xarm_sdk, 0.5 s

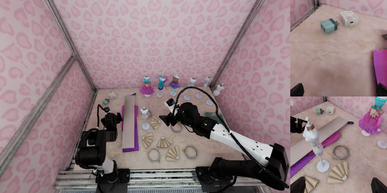R 293 -28 246, 64 60 -48, 69 -72 1, 85. L 385 358 74, 84 26 -47, 34 -94 8, 93. Camera -105 90 878, 64 1 -77, -2 -100 -2
right.set_servo_cartesian([292.8, -27.9, 245.7, 178.5, -61.1, 44.9])
right.set_gripper_position(777)
left.set_servo_cartesian([385.3, 358.1, 73.8, 170.6, -61.9, 28.0])
left.set_gripper_position(850)

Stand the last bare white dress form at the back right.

right.set_servo_cartesian([276.3, 13.2, 253.8, 180.5, -62.2, 48.6])
right.set_gripper_position(778)
left.set_servo_cartesian([385.3, 358.1, 73.8, 170.7, -61.9, 28.0])
